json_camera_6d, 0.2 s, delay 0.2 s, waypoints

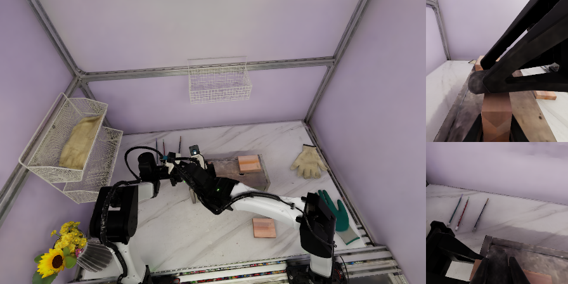R -60 81 772, -22 -41 88, 96 -27 11, 22. L -80 114 812, 100 -7 6, 9 77 -63, 20. Camera 882, -2 -63 -78
{"right": {"position": [-0.060, 0.081, 0.772], "rotation": [-0.195, -0.868, -0.456, 0.956, -0.273, 0.110], "gripper": 0.022}, "left": {"position": [-0.080, 0.114, 0.812], "rotation": [0.001, -0.631, -0.776, 0.090, 0.773, -0.628], "gripper": 0.020}}

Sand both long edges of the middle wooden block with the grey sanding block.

{"right": {"position": [-0.050, 0.090, 0.781], "rotation": [-0.172, -0.880, -0.442, 0.944, -0.275, 0.180], "gripper": 0.000}, "left": {"position": [-0.079, 0.116, 0.813], "rotation": [0.001, -0.634, -0.774, 0.093, 0.770, -0.631], "gripper": 0.000}}
